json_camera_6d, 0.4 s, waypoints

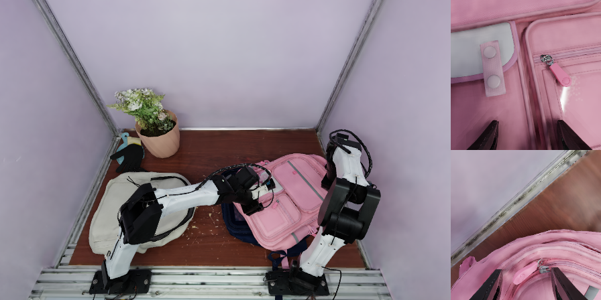R 435 151 835, 37 67 65, -61 70 -38, 48. L 128 203 840, 60 36 71, 28 74 -61, 57. Camera 876, -1 -64 -77
{"right": {"position": [0.435, 0.151, 0.835], "rotation": [0.702, 0.256, -0.665, -0.611, 0.697, -0.377], "gripper": 0.048}, "left": {"position": [0.128, 0.203, 0.840], "rotation": [0.750, -0.563, -0.347, 0.276, 0.743, -0.609], "gripper": 0.057}}

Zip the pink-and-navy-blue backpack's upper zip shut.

{"right": {"position": [0.433, 0.157, 0.821], "rotation": [0.685, 0.221, -0.695, -0.613, 0.691, -0.384], "gripper": 0.048}, "left": {"position": [0.113, 0.225, 0.853], "rotation": [0.799, -0.537, -0.269, 0.275, 0.726, -0.631], "gripper": 0.056}}
